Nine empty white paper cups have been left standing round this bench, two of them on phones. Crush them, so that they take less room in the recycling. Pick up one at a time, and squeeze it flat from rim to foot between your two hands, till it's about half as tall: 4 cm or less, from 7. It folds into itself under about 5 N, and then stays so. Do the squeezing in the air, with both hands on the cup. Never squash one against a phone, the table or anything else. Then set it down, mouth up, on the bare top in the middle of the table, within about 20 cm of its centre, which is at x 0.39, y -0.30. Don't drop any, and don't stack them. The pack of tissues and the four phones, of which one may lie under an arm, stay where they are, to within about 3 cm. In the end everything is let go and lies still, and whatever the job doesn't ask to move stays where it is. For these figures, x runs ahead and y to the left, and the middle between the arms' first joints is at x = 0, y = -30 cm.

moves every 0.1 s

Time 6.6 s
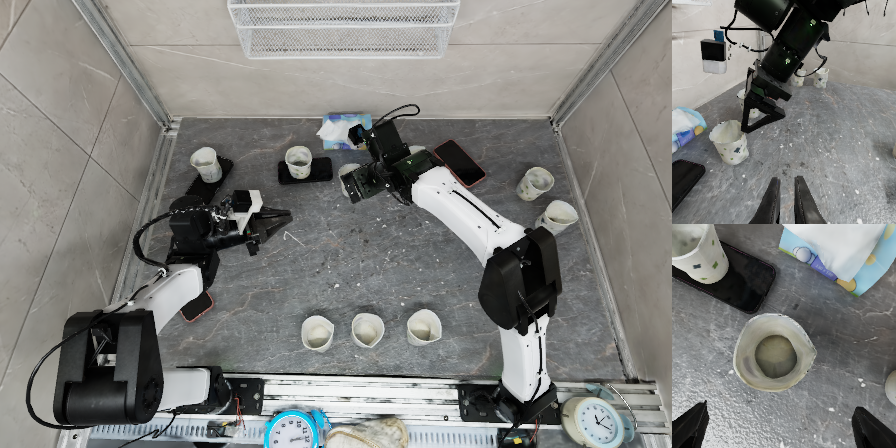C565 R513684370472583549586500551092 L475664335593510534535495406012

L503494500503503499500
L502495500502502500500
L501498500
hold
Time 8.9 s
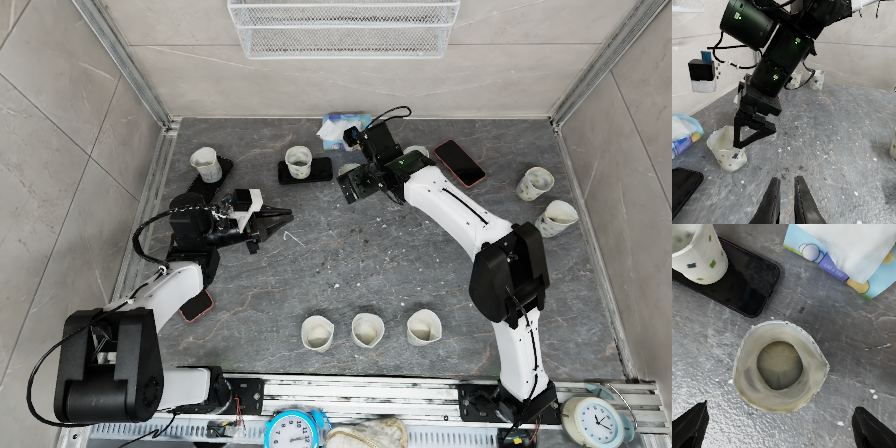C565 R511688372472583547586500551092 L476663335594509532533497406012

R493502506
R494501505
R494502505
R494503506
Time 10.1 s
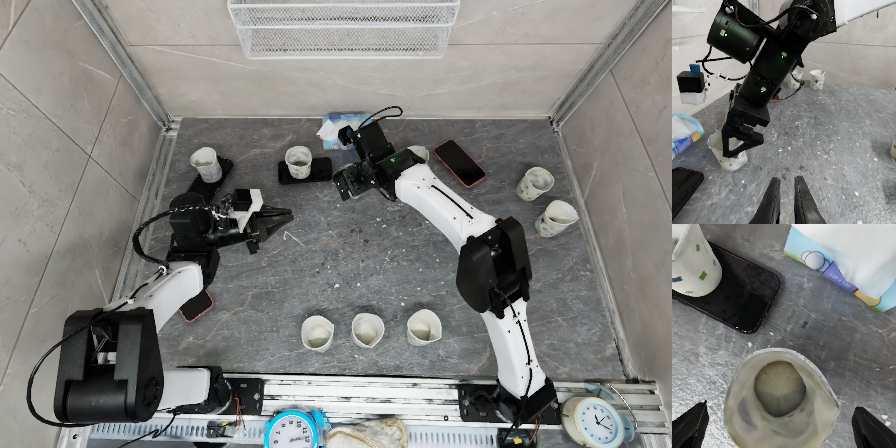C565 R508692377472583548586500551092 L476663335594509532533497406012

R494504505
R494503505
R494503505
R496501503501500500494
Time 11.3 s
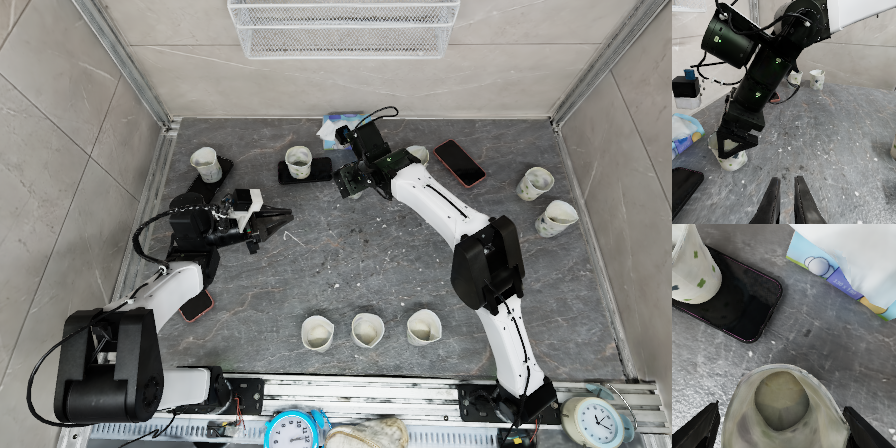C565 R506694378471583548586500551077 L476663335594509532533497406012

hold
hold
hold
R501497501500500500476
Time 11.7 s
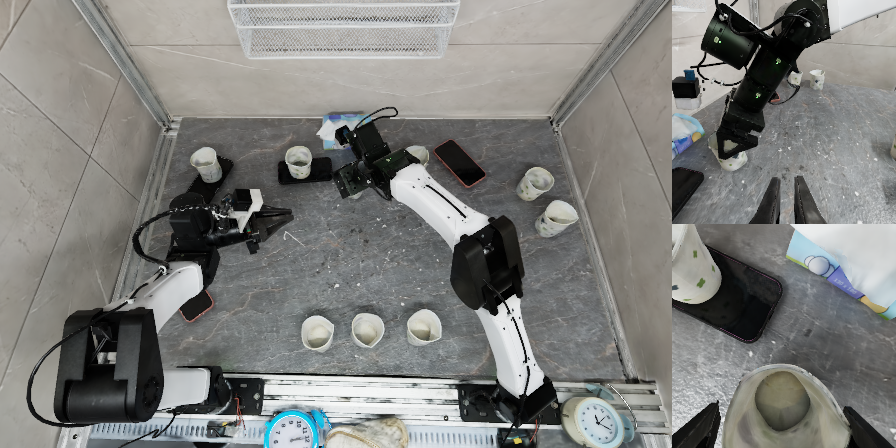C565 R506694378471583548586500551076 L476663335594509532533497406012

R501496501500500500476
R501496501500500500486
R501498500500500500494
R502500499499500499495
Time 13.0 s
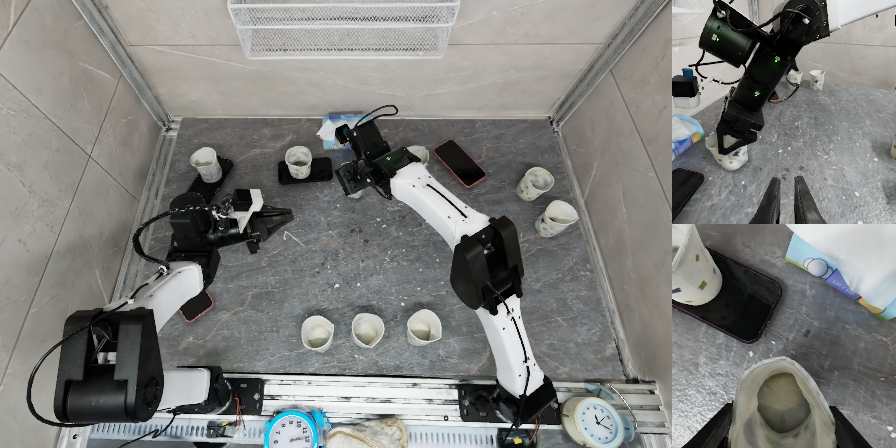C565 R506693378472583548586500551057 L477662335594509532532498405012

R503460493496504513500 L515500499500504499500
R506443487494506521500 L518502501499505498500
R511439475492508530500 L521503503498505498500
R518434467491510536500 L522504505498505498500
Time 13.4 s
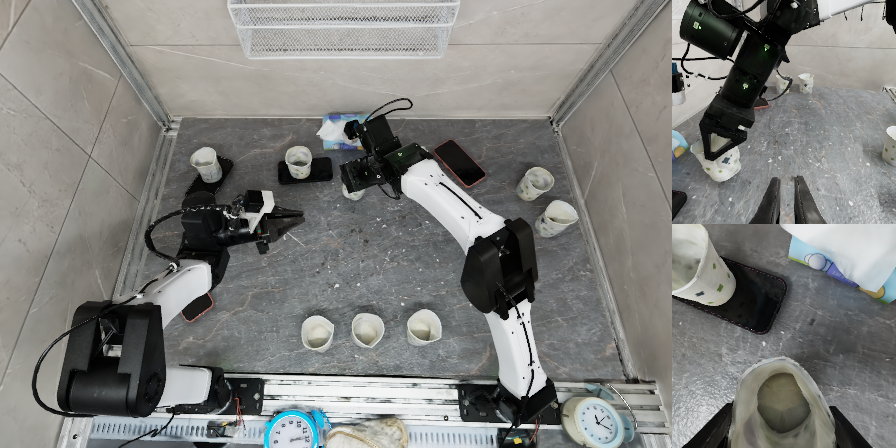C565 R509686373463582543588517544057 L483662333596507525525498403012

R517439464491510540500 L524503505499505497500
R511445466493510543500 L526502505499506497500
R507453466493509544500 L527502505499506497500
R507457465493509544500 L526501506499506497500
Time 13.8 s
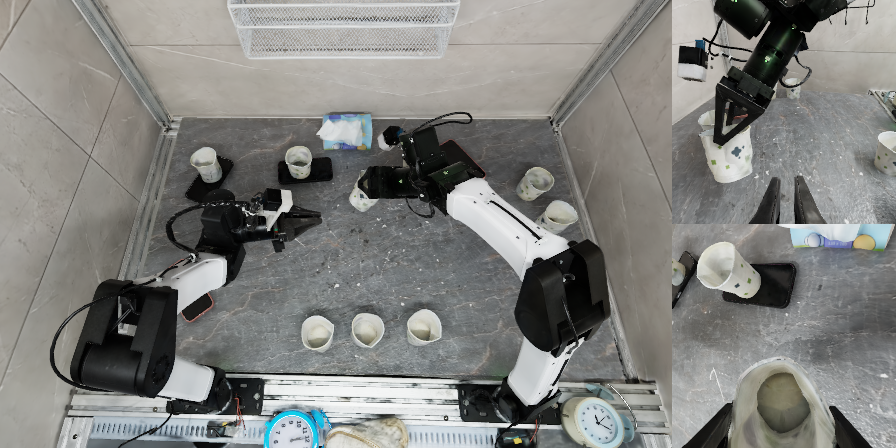C565 R517678361443571541582551526057 L492662333598505517517498401012

R507453467494509544500 L524500506499505497500
R508449467495509545500 L523502505499504498500
R509446467496509545500 L521503505499504498500
R510446466497509545500 L520503505499504498500
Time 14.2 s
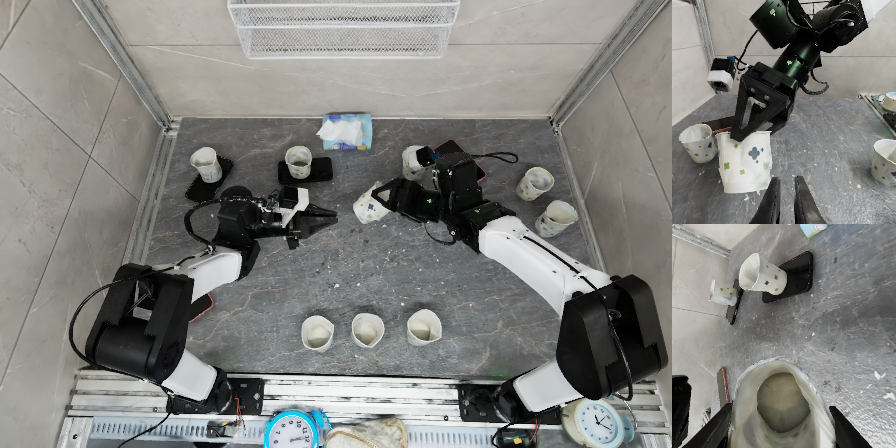C565 R522673350426551544560580507057 L500661332599502510510499401012

R510447468498508542500 L517504506498503498500
R510449470498507539500 L515504505498502499500
R509452475500505533500 L513504504498502499500
R508456478502503528500 L511505505
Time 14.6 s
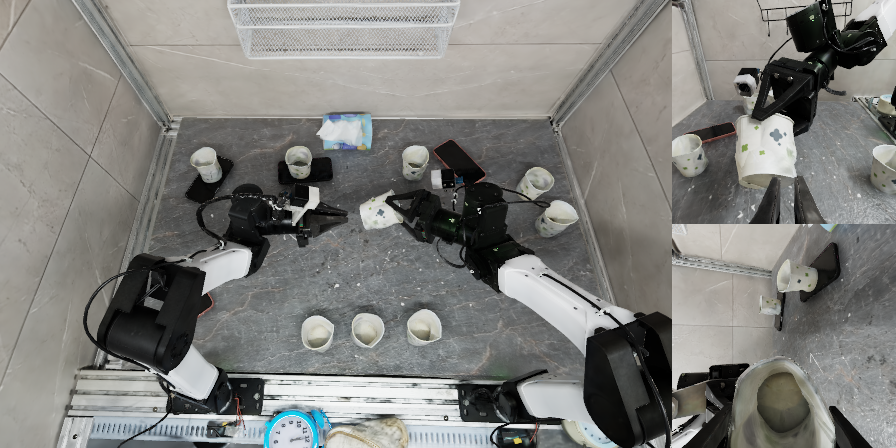C565 R526666341419530550531595494057 L504661332600501506506500400012

R505463485504501519500 L507506505
R502470489506500513500 L504507505497500500500
R501476492506499508500 L502506505
R501482492506498505500 L501507505
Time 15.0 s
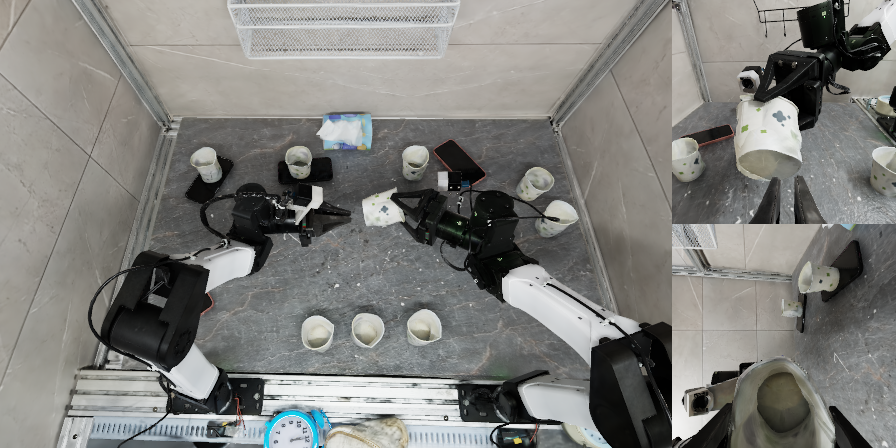C565 R527661340417521552520598493057 L506661332600500505505500400012

R501485492506498504500 L501507505497499500500
R501486491506498503500 L501507505497499500500
R501488493506498502500 L500506504
R501491496504499501500 L500503502
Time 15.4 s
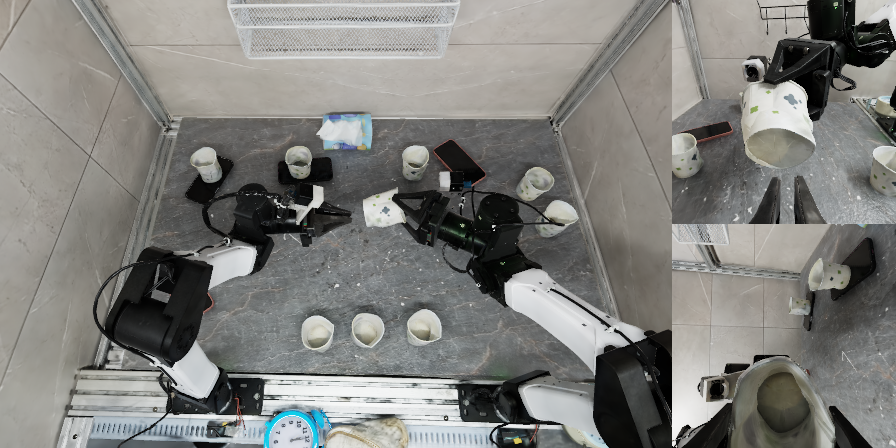C565 R527657338416516552518598498057 L506663333600501505505497400012

R501497499
hold
R501503500
R500503500
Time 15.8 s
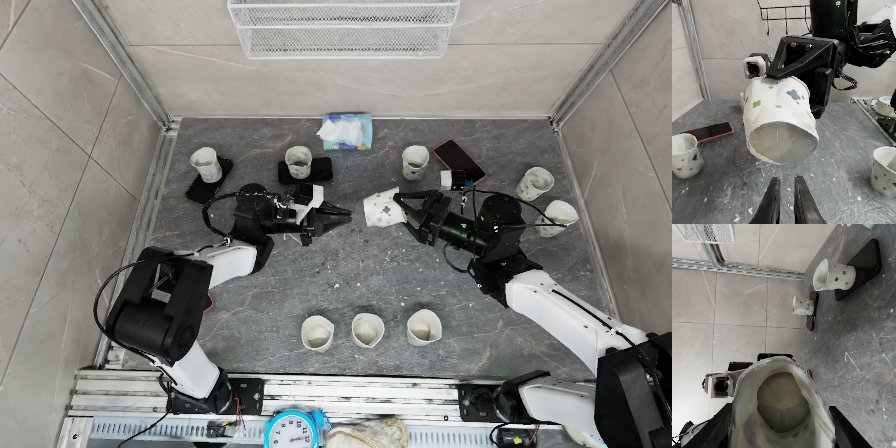C565 R527657338416515552517599499057 L506662333600500505505497400012

hold
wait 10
R497502500 L503500499
R494502500 L506500498
R492502500 L510499498
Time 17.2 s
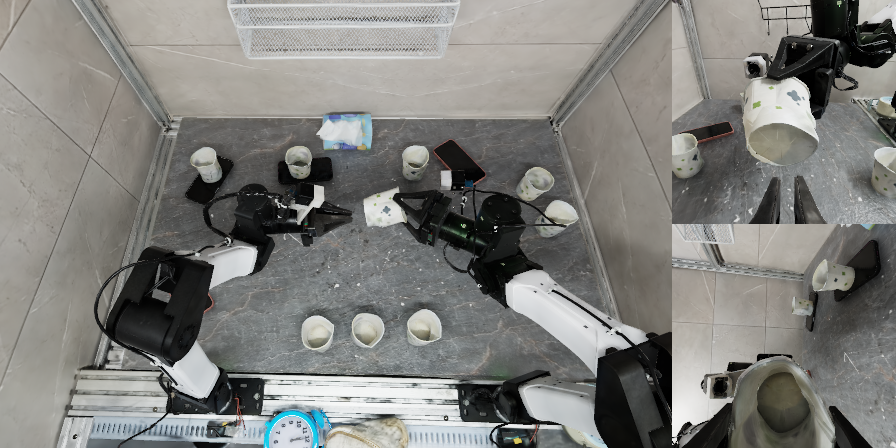C565 R527657338416516552518598499057 L507662333600500505505497400012

R489503499 L512499499
R487504499 L512497501
R487505500 L511497502
R487506502 L511497503
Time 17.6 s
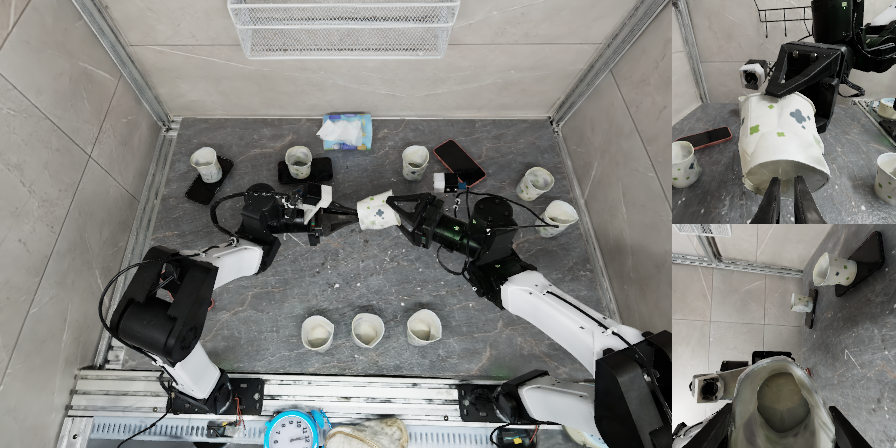C565 R524658337416516552519598499057 L510661333600500505505498400012

R488505502 L511498502
R485505501 L514498501
R482505498 L517496497
R478505496499497502500 L519495495
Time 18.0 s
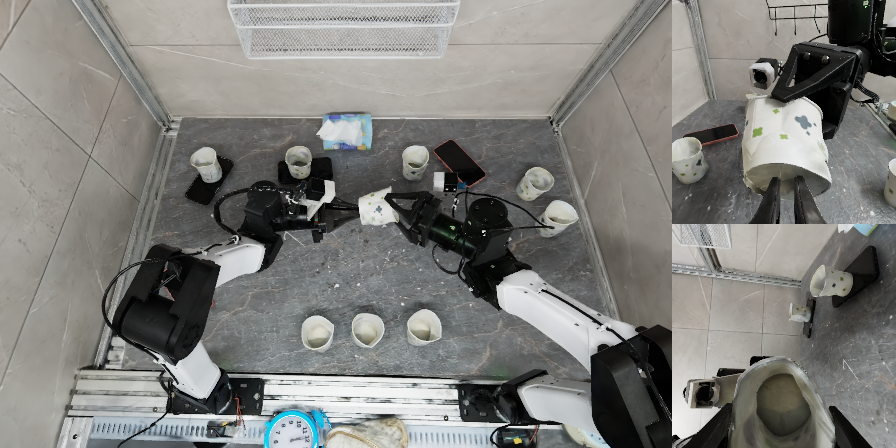C565 R523658339419516556519598500057 L511662336600501509509497400012

R477505494498496502500 L521495494500503500500
R480503494498495502500 L517495493501503500500
R480503493498495502500 L516495493501503500500
R479502493499495502500 L516494493501503500500
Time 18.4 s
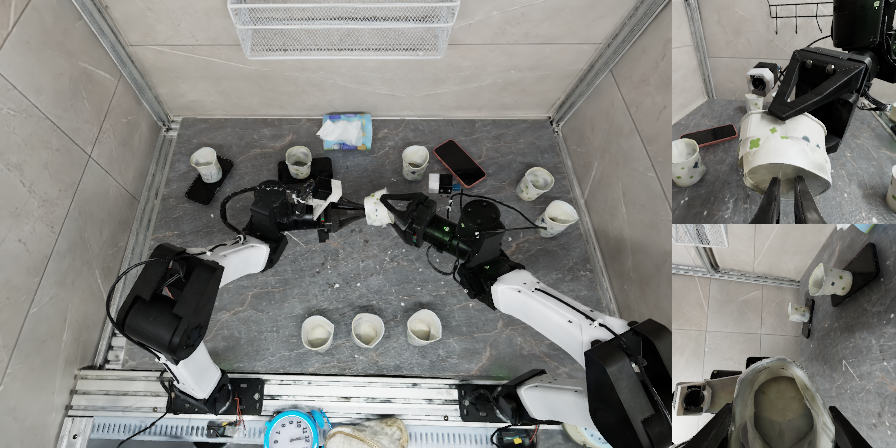C565 R521660339419517557519598499057 L514662336600502509509496401011

R478501493499495502500 L516493493501504500500
R478501493499495502500 L517493494502504499500
R477501493499494502500 L518493494502503499500
R478501493499494502500 L517493494502503499500
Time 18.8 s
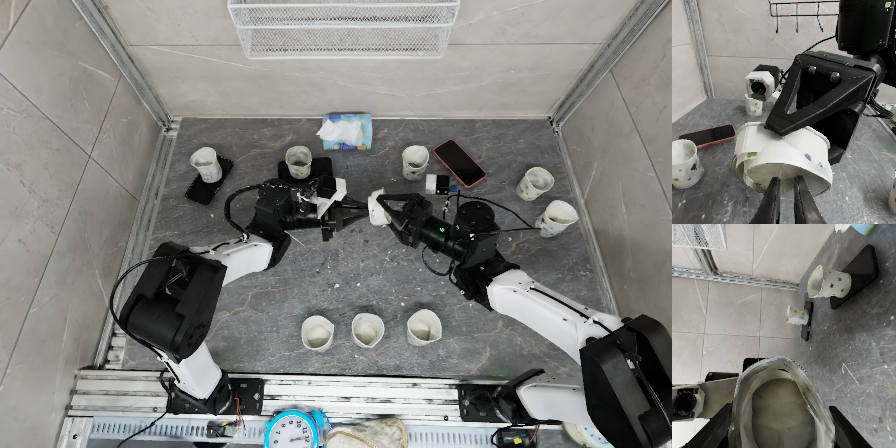C565 R520661340421517558520598499057 L516662337600502509509495401011

R477499491499493503500 L516492492502503499500
R477497489499492503500 L515490490503504499500
R477497488498491503500 L515490489503505499500
R476498487498490503500 L515490488503505499500
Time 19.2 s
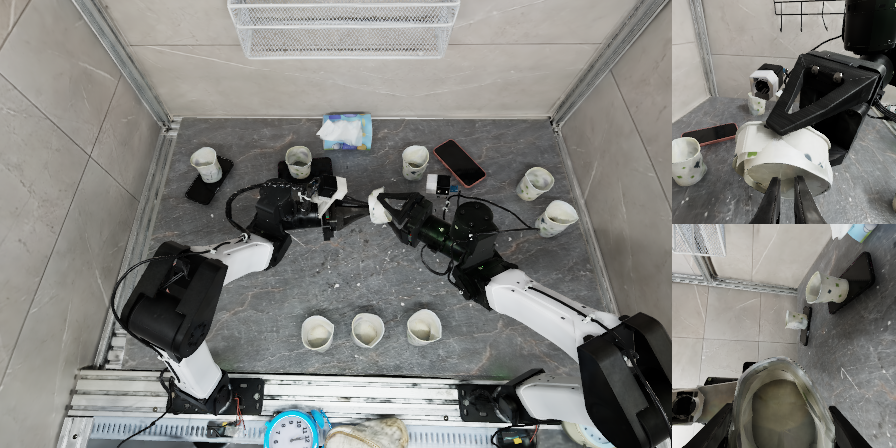C565 R520661341422517560520598498057 L516662337599502511511494401011

R476497486498490503500 L515490488503505499500
R476498486499489503500 L514490488503505499500
R476497486499489503500 L514490488503506499500
R476497486499489503500 L514490488503506499500
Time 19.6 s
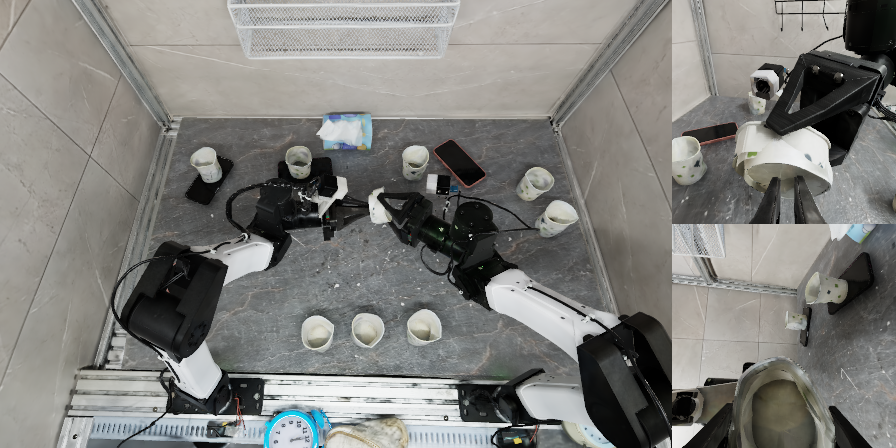C565 R520661341422517561520598498057 L516663338599503511511494401011

R476497486499489503500 L514490487503506499500
R476497486499489503500 L514490487504506498500
R476497485499489503500 L514490487504506498500
R484497489499489503500 L503494489504506498500
R491498492499489503500 L491497492504506498500
R498498495499489503500 L481501494504506498500
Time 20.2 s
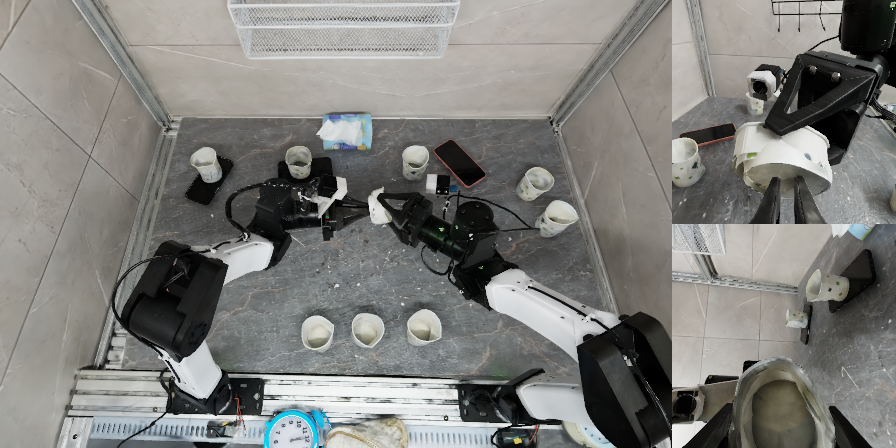C565 R520661340420517558519598498057 L516662337600502509509495401011

R506499500499490502500 L471506497503505499500
R504505511502491493500 L474512486500501505500
R500511522505491484500 L484518470497500512500
R492516529508489475500 L493521449495498521500
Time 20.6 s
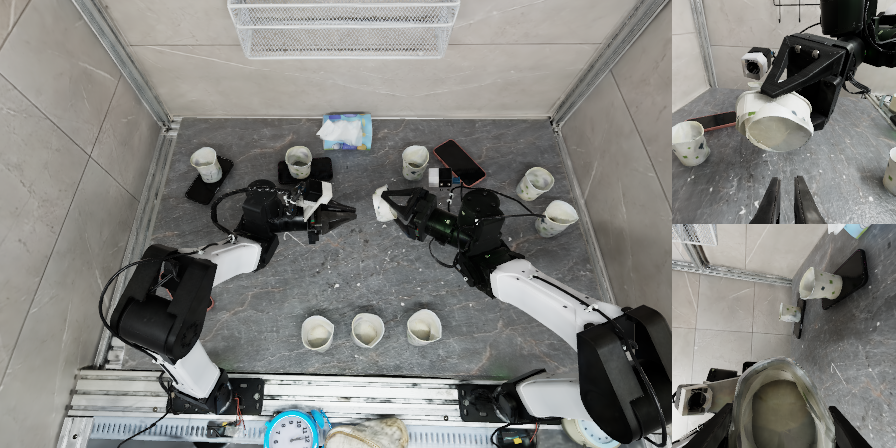C565 R522663344418522553527596501057 L508666335599507510510494401011

R491520532509488469500 L497517438495496527500
R493527531509488465500 L496526433493493532521
R495533529508489463500 L492541432489490537521
R498537528508490462500 L488553433486488540534
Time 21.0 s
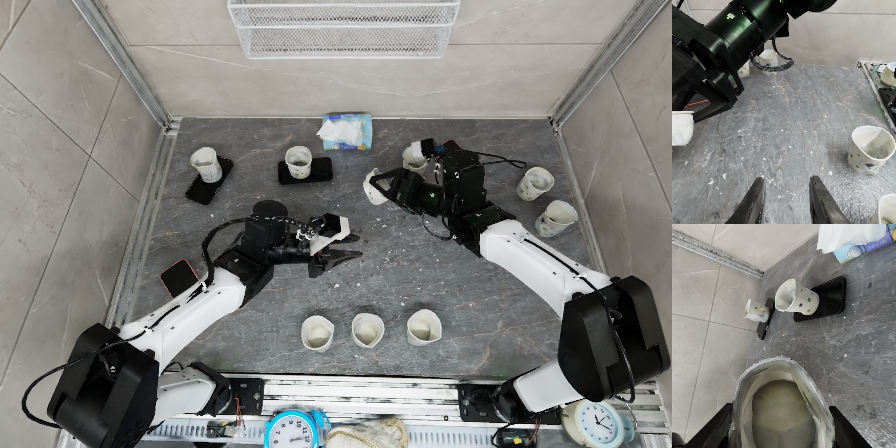C565 R519666356423542549554582516057 L510665314594532514515498401037

R500538529508490461500 L484556434485486542524
R500537529508490460500 L480554435486485543536
R498535528508489460500 L477552437487484543524
R499536527508490460500 L474548444488483540526
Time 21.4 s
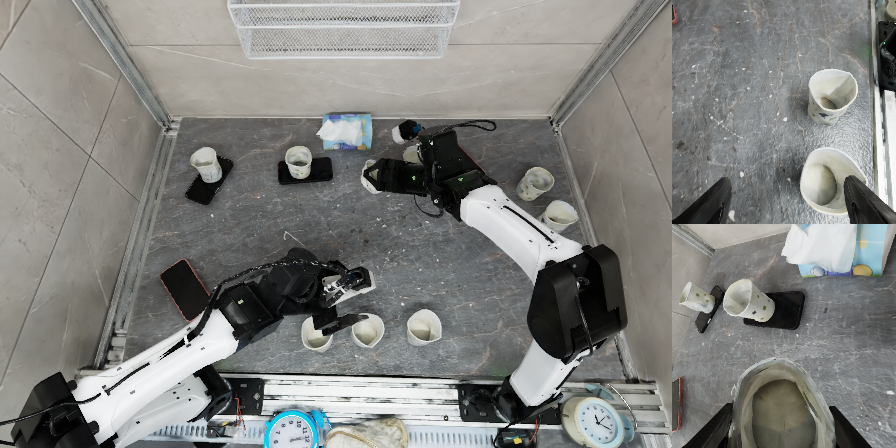C565 R518674367438563548578555529057 L510677291574565514522496403080

R501537528508490460500 L473540453491482537514
R503546526508491461500 L476527467494483530508
R504554524507491462500 L480516476497485523500
R505561516505493467500 L482512489498487516500
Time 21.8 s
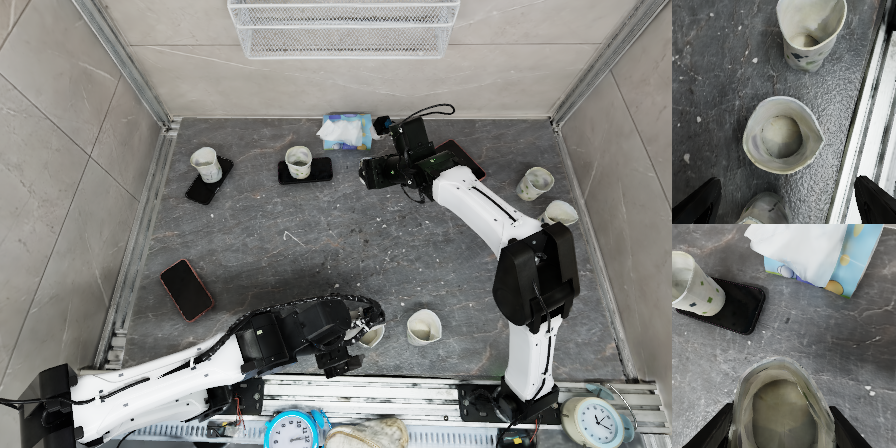C565 R518686376459577549589522540057 L506685278552584516532499405091

R505561511505495473500 L484508497499490510500
R504549506504497481500 L487504501499493506500
R502536506504498487500 L491501501500496503500
R501523505503499493500 L494500500500498502500
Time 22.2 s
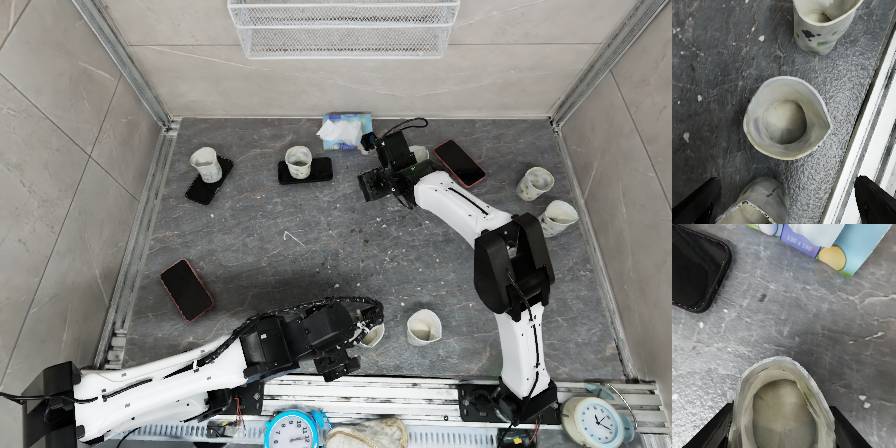C565 R519699377472583549589504545057 L504687278546587518537500407091

R500516504502500496500 L495499500
R499512502 L496499499
R497512501 L498498499
R497512500 L499497500
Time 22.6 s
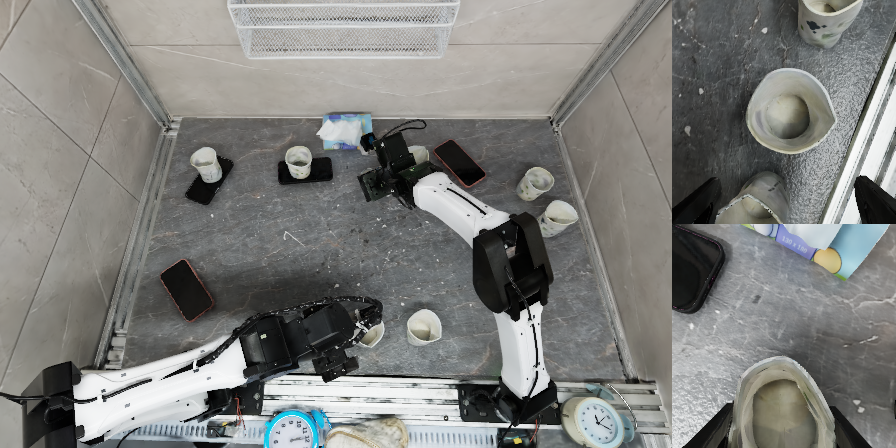C565 R520700378474582551589500545057 L503687278544588519538501408091

R497512499 L500497500
R497511499 L501497500
R498508499
R499503500
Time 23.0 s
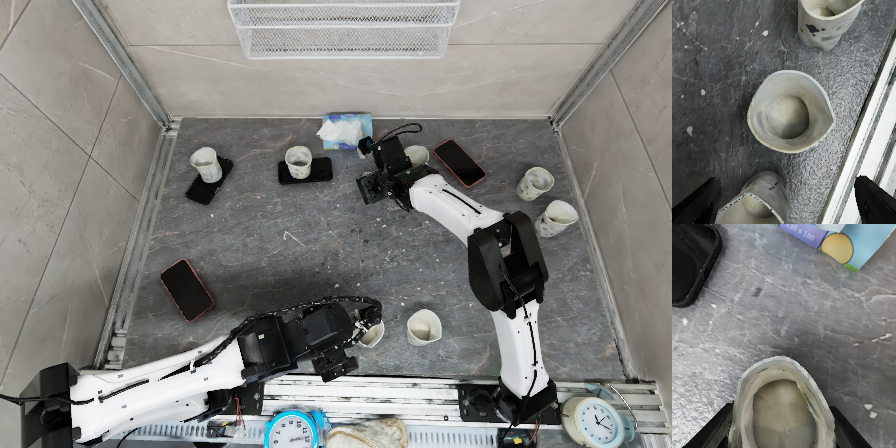C565 R519703378475583550589500546057 L503686278544588519538501408091

hold
R500498501
R500498501
hold
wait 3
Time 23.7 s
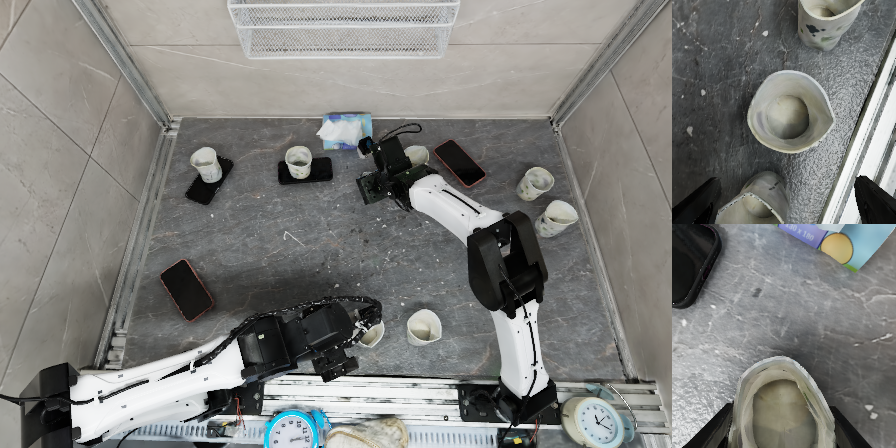C565 R519703378475583550589500545057 L503686278544588519538501408091

R500499500500500501523 L503502500
R500498500500500500523 L505503501
R500498500500500500515 L507504501
R500498500 L509505502
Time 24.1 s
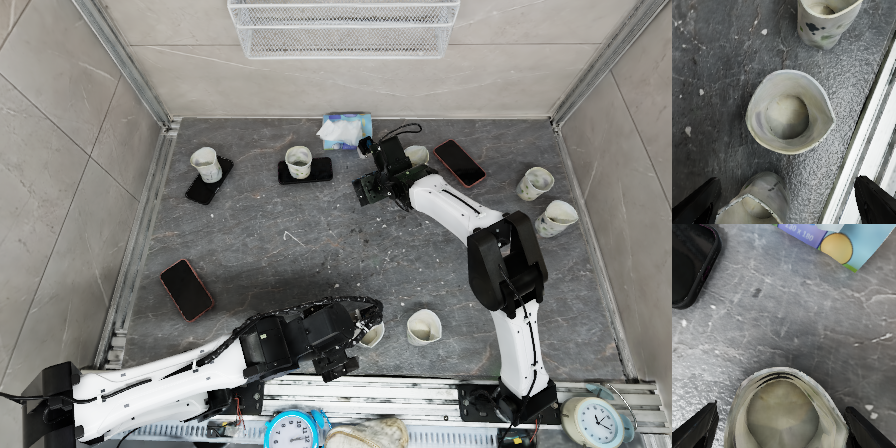C565 R519703378475583550589500545079 L503687278544588519538501408091

R500497500 L511505503
R500497500 L511504503
R500494500 L512503504
R500491500 L512503504
